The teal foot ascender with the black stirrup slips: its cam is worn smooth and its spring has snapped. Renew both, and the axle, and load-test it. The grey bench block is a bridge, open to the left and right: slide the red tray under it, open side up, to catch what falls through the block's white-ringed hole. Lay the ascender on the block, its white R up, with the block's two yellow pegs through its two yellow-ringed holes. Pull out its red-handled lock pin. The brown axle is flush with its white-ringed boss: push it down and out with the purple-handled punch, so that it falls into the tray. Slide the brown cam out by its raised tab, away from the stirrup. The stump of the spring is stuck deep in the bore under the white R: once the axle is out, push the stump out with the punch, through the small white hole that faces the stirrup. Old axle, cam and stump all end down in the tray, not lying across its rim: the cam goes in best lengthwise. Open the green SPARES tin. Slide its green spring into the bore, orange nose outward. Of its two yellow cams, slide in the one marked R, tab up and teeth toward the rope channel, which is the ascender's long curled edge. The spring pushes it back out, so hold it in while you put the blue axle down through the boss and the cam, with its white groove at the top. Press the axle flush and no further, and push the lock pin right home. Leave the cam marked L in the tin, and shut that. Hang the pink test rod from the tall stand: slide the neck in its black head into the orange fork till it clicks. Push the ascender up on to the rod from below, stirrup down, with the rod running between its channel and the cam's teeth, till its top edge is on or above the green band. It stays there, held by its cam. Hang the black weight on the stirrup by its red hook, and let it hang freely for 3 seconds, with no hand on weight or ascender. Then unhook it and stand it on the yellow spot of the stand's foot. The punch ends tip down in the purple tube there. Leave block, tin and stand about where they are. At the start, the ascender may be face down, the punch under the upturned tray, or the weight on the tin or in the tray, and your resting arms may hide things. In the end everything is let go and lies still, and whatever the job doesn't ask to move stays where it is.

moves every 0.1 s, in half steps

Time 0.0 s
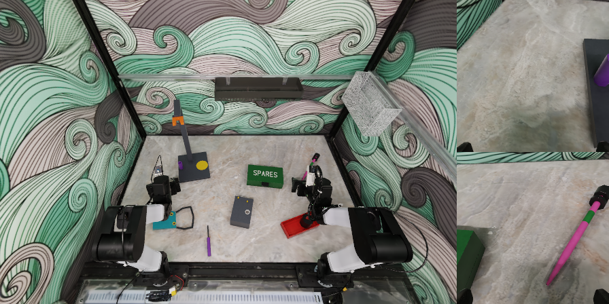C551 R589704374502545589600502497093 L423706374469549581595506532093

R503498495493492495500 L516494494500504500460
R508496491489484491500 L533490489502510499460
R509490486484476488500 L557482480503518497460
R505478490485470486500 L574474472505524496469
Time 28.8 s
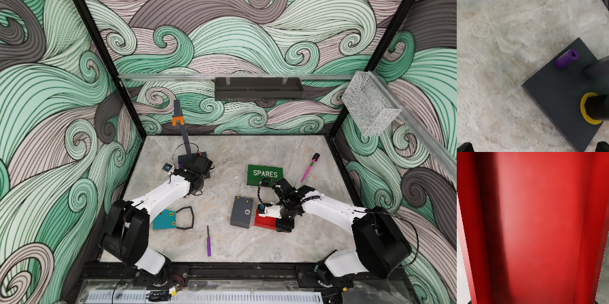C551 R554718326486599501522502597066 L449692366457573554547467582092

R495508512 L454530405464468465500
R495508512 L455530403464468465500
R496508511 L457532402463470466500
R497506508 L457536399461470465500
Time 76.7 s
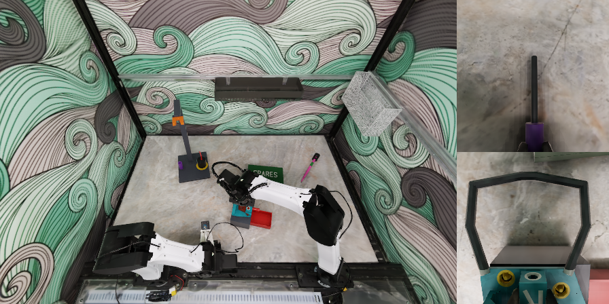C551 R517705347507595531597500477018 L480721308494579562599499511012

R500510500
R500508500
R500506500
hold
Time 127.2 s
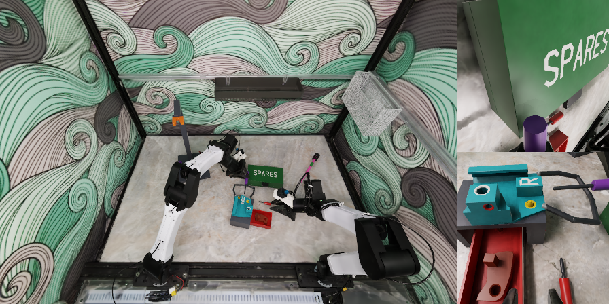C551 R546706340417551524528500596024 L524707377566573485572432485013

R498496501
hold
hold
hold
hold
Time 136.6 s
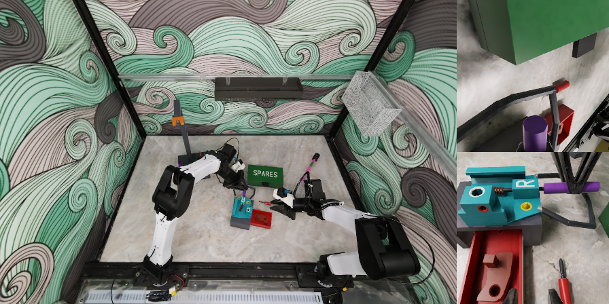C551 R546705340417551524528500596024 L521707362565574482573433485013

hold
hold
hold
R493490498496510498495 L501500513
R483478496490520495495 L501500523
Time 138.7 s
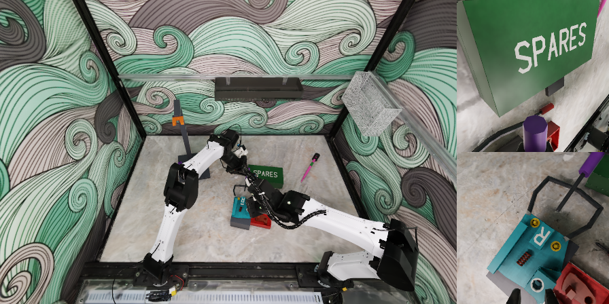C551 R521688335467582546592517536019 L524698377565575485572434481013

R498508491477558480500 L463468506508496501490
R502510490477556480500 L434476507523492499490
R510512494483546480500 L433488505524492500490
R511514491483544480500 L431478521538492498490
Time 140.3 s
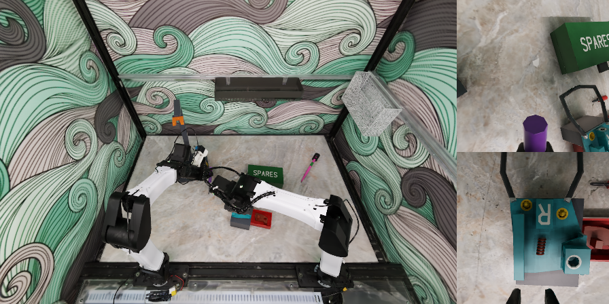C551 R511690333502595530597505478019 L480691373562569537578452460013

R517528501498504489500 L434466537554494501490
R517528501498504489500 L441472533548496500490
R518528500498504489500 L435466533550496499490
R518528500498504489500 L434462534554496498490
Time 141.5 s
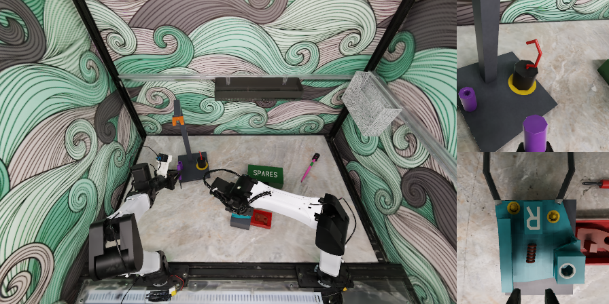C551 R513694333508595529597499476019 L445687375551540576586477454013

R500496500 L435446517558502502490
R499496498 L447452515552504502490
R497496500 L444460515549502505490
R497496500 L450462512546504505490
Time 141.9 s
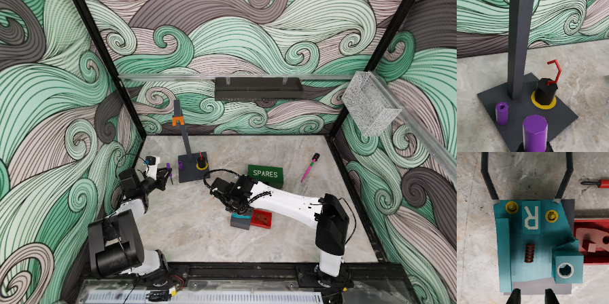C551 R514694333508595529597499476019 L435683375548525584587486453013

R497496500 L451466511544504504490
R497496500 L457468508538504504490
R497496500 L469468514535504504490
R497496500 L478472517531504502490
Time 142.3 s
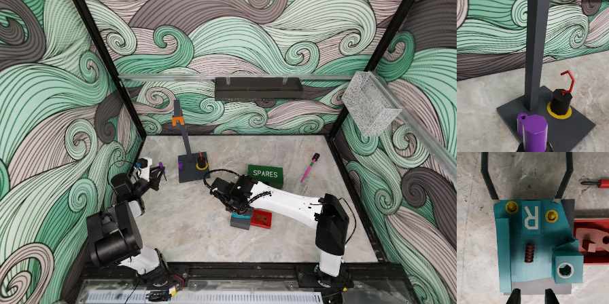C551 R514694333508595529597499476019 L428681377547513587588495453013

R497496500 L480478517528504502490
R497496500 L482482516524502500490
R497496500 L485482513520502501490
R497496500 L493482514517502501490
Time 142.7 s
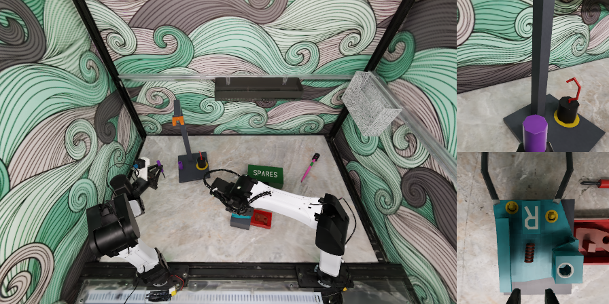C551 R514694333508595529597499476019 L426680378547507588588498453013

R497496500 L500484516511502501490
R498496501 L504488520508502501490
L503492521508502501490
L502492520508502501490
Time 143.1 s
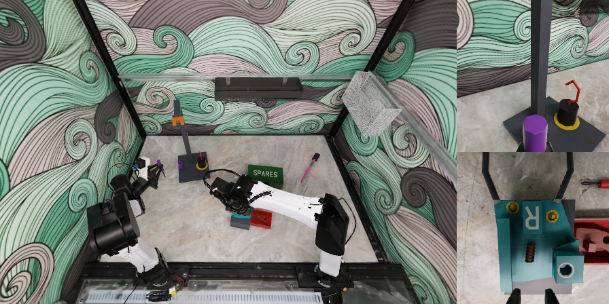C551 R514694333508595529597499476019 L427680379548505588588499452013

L496490520508500501490
L495486518508498501490
L493484517508498501490
L493486517508500501490
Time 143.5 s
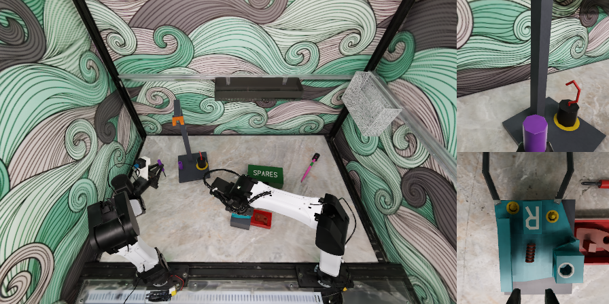C551 R514694333508595529597499476019 L426680379548505588588499452013

L493488514507500502490
L497490508507500502490
L500492503
hold
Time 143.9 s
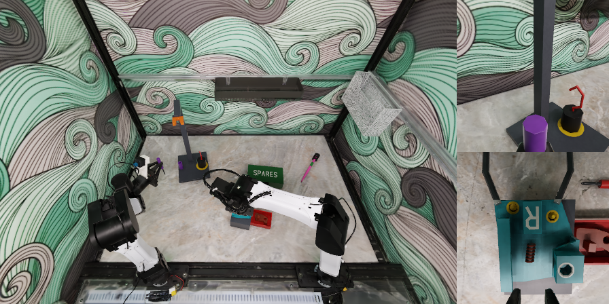C551 R514694333508595529597499476019 L426678381548502588588501452013

hold
hold
hold
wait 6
R498510504500502500500 L506504513
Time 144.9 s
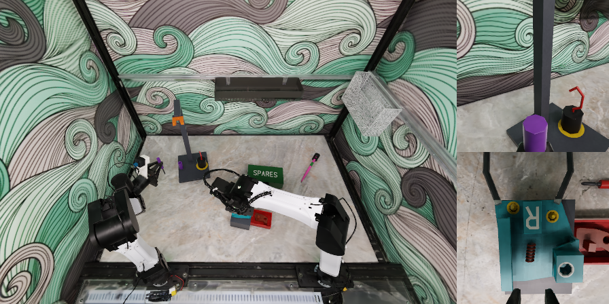C551 R514694333508595529597499476019 L426678381548502588588502452013

R498520507500506500500 L514504525
R498534513500510500500 L524502546
R500546516500512500500 L529498560
R503558516500510497500 L531498569
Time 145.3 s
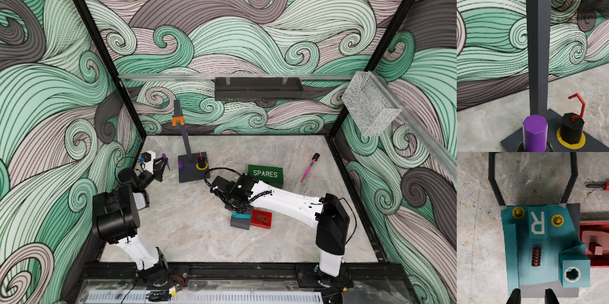C551 R513694335506595530596503473019 L432678388551502586586502449013

R508568512498508494500 L528502568499494498490
R507562508496504493500 L515506548496492498490
R507560508496504493500 L509508540495492497490
R507558508496502493500 L506506537496492498490
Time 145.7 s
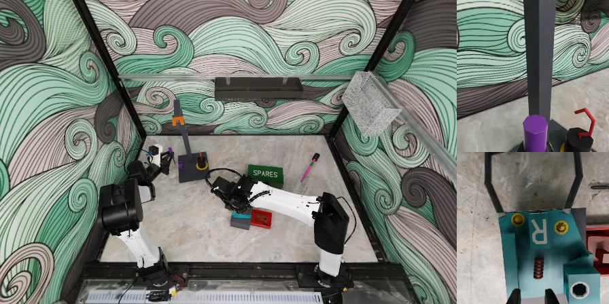C551 R512698336505595531596504471019 L436678396550502587587503450013

R510560505496502490500 L510504542497494497490
R508558503496502490500 L511504533
R510554502496502490500 L507506526
R511552501496500490500 L503508521
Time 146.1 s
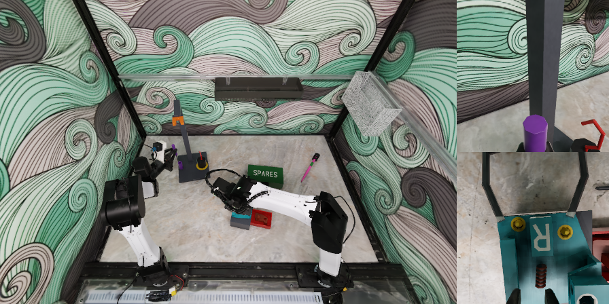C551 R512700337505595531596505471019 L438679401549502587587502451013

R513550502496500490500 L502508520
R513550502495500488500 L503508519
R513548502495502488500 L502504514
R513546499495500488500 L501506510
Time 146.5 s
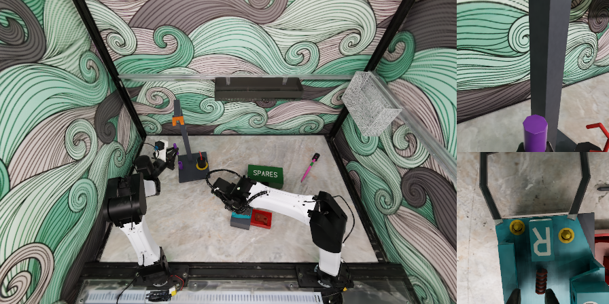C551 R512702337505595531595504470019 L439680404549502587587501451013

R511542498496500490500 L498512504
R511540498496500490500 L497510503
R513540497496500490500 L497504503
R513540497495500488500 L498496501
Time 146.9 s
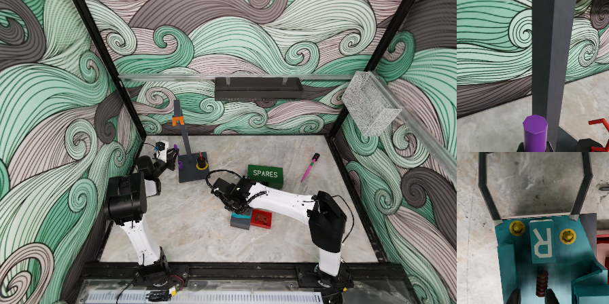C551 R512702338505595531595504470019 L439683404548504587588500452013

R513536497496500490500 L498494501
R513536497495500491500 L498492501
R513534497495500491500 L498494501
R513534497495500491500 L498494501
R513534497495500491500 L500494500
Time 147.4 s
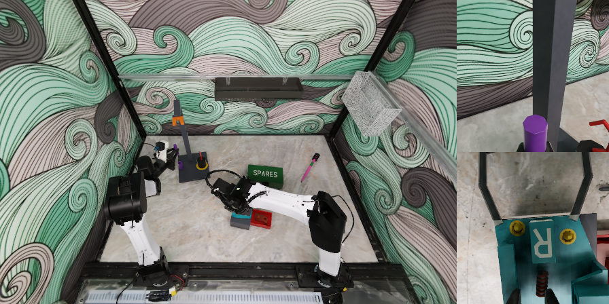C551 R512702338505595531595504471019 L439682404548503588588500452013

R513534497495500491500 L500496500
R513534497495500491500
R513534497495500491500
R513534497495500491500
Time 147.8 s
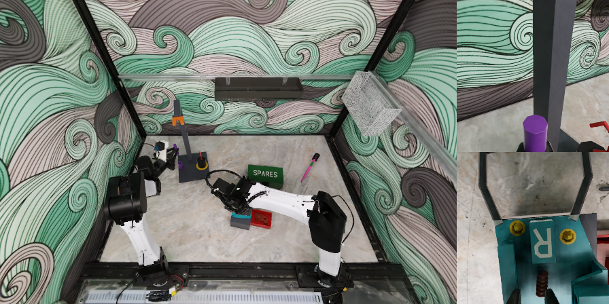C551 R512702338505595531595504471019 L439682404548502588588501452013

R513534497495500491500
R513534497495500491500
R513538497495500491500
R516542497495500491500
R516546497495500491500
R517548495495500491500
R517548495495500488500
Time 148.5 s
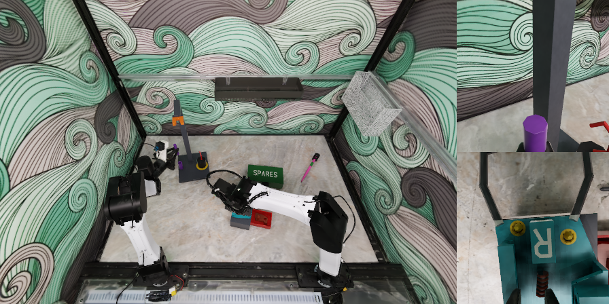C551 R512702338504595532595506471019 L439682404548502588588501452013

R517548495494500487500
R517548495494500487500
R517548495492500488500
R517548495492500488500
R517548495492500488500
R517548495492500488500
R517548495492500488500
R517548495492500488500
R517548495492500488500
R517548495492500488500
R517548495492500488500
R517548495492500488500
R517548495492500488500
R517548495492500488500
R500500500500500500500
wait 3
R500498497
R502494496
R503496492498500494500
R507496486495500491500
R508498485492500488500
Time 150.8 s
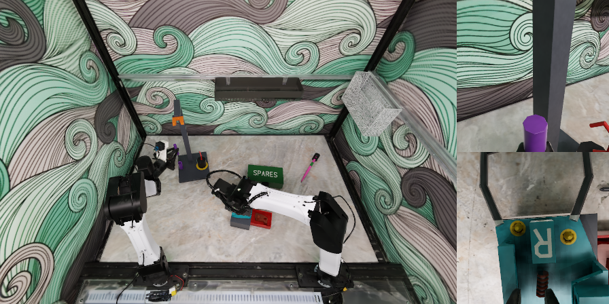C551 R512702338505595532595505471019 L439682404548502588588501452013

R511498485492500488500
R509498486494500490500
R509498486495500491500
R508498488496500493500
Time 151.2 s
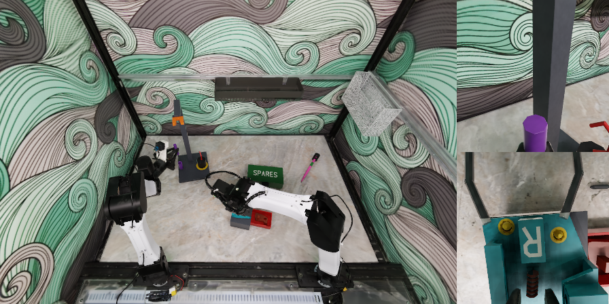C551 R514703336509595529596500471019 L439682404548502588588501452013

R499492493
R496488495
R495488494
R495488497
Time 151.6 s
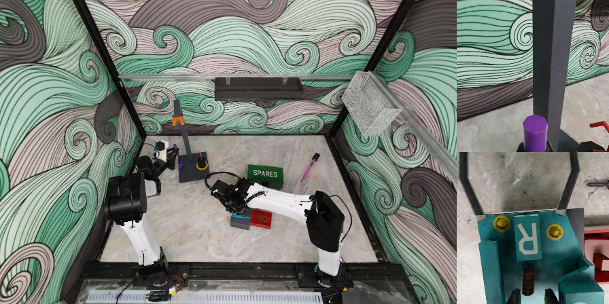C551 R514703336510595528596498471019 L439682404548502588588501452013

R494490500
R498494501
hold
hold
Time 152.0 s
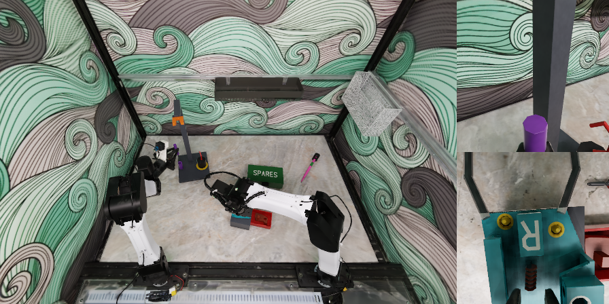C551 R514702336510595528596499471019 L439682404548502588588501452013

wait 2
R500502503 L499502498
R502506506 L496506498
R502512509 L495508497
R502518509 L495512497
R502526509 L492514497
R505532509 L492516497
R509534508 L493516495
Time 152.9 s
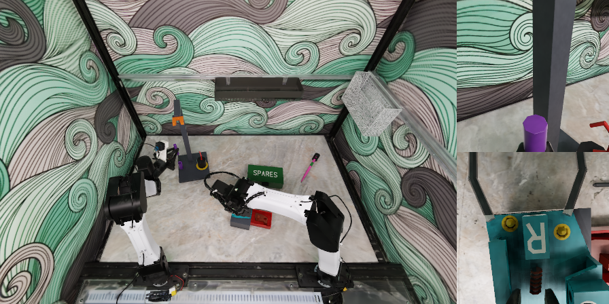C551 R513703336509595529596500470019 L439682404548502588588501452013

R509534508 L496516495
R508528506 L496518495
R507522505 L495520497
R508520503 L495524497
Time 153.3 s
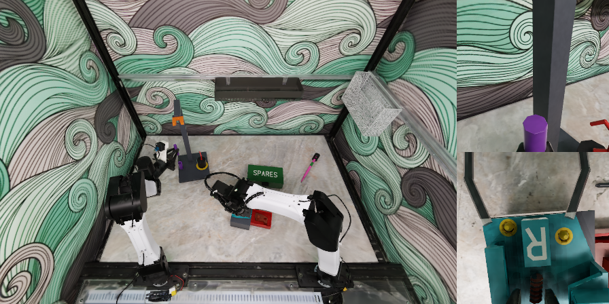C551 R513705337509595529595500470019 L439683404548502588588501452013

R508518503 L495528497
R508518503 L496528495
R508518503 L496528495
R507516502 L496524495
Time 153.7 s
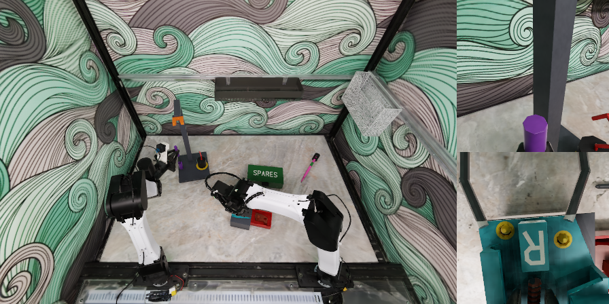C551 R514706337509595529595500470019 L439685404548502588588501452013

R504512502 L496522495
R503504500 L496522495
L495522494
L495522494
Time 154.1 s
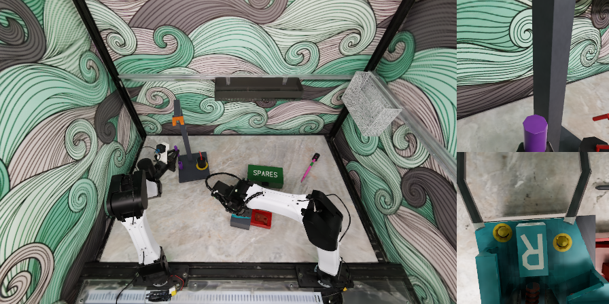C551 R514707337510595529596499471019 L439685404548501588588502452013

L496522495
L496522495
L498522494
L499522496494500500490
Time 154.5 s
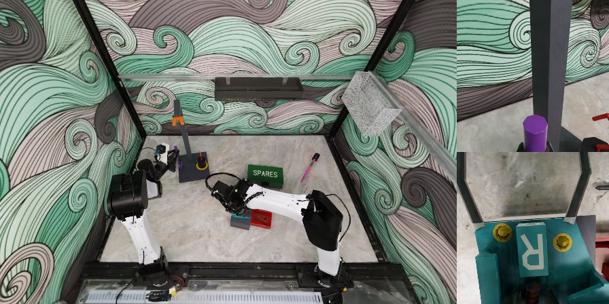C551 R514707337510595529596499471019 L439685404548499588588503452013

L497522497493500498490
L497522497492500499490
L497520497490500498490
L499520498490500498490
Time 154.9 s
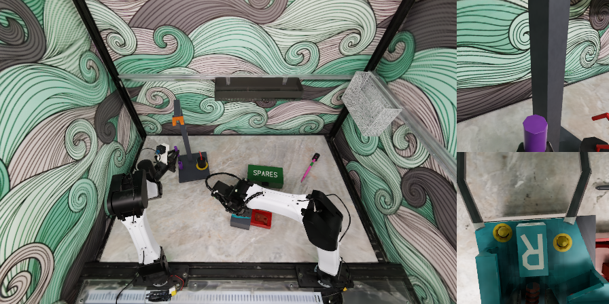C551 R514707337510595529596499471019 L439685404548499588588504452013

L499520498490500498490
L499520498490500498490
L499520498490500498490
L499520498490500498490
L499520498490500498490
L499518498493498498490
L499516498493498498490
L499516498493498498490
L499516498493498498490
L499516498493498498490
L499516498493498498490
L499516498493498498490
L499516498493498498490
L499516498493498498490
L499516498493498498490
L499516498493498498490
R502504499500502500495 L499510498493498498505
R502504499500502500495 L499504498493498498500
R502502499500502500492 L499496498493498498500
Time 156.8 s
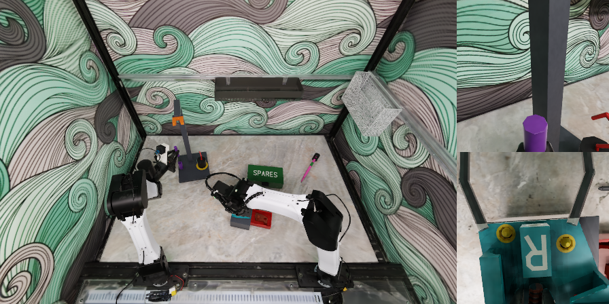C551 R513707338509595530596500471013 L439685404548499588588503452014

R506502498499502498493 L499490498494498500500
R507502496497502497494 L500488500
R506502495497502497495 L500482500
R506502495497502497495 L501478502
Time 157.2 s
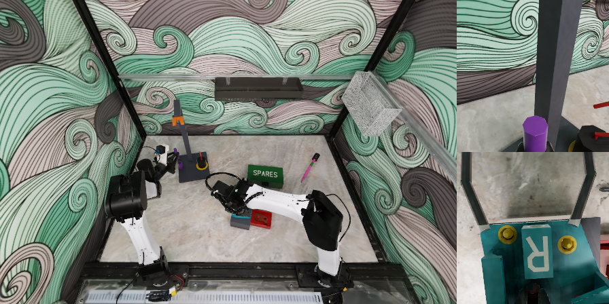C551 R513707338509595530596500471009 L438690403547508588588497453014

R506502495497500497495 L505452503513502502500
R506502495497500497505 L508436503521504503500
R505502496 L510432502524504503500
R505502496 L510432502525504505500
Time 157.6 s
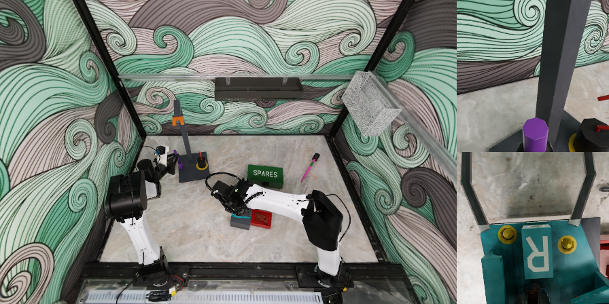C551 R513707338509595530596500471009 L438692403546511588589495454014

R503502497 L510434502525504505500
R503502497 L508436501525504505500
R503502497 L508436501525504505500
R503502497 L509438498525504505500
R503502497 L509438498525504505500
R503502497 L509438498525504505500
R503502497 L510438499525506505500
R503502497 L508438501525506505500
R503502497 L508438501524506503500
L508440501524504503500
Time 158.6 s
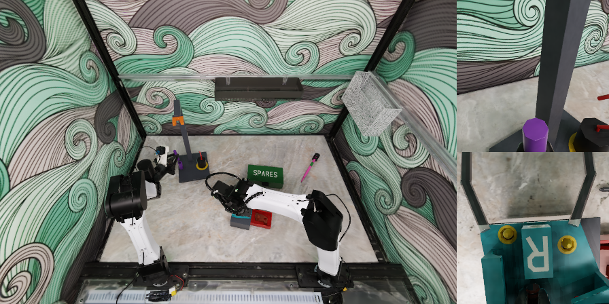C551 R513707338509595530596500471009 L437692403546510588589495454014

R503502497 L508440501524504503500
L508440501522504504500
L507444502521504503500
L504456505518502503500
